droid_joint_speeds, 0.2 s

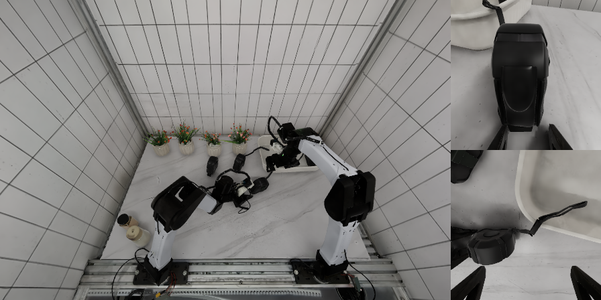R joints 13 114 105 -74 -7 -1, 394 -190 133, 9 13 -99, 28 -96 -10, 93. L joints -39 120 49 41 25 14, 324 -59 12, 32 -83 -46, -93 -36 0, 39. Camera -53 61 796, 65 0 -76, 0 -100 0

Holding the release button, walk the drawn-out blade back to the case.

[-0.48, 0.16, 0.43, -0.06, 0.03, -0.23, 0.00, 0.05, -0.17, -0.11, -0.07, 0.04, 0.03, 0.58]
